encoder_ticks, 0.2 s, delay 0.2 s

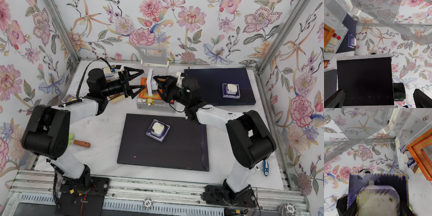R joints 33 101 59 36 -21 90, 402 30 226, 58 81 -12, -11 -7 -99, 50. L joints -10 94 49 43 54 -91, 394 95 247, 44 -90 -2, 4 0 100, 93. Camera -149 -29 865, 55 4 -83, 7 -100 1
2428,3200,2714,2454,1806,3075,50,1930,3121,2607,2537,2659,1014,93

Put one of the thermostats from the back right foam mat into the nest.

2433,3191,2703,2515,1815,3070,35,1930,3126,2609,2552,2654,1015,94
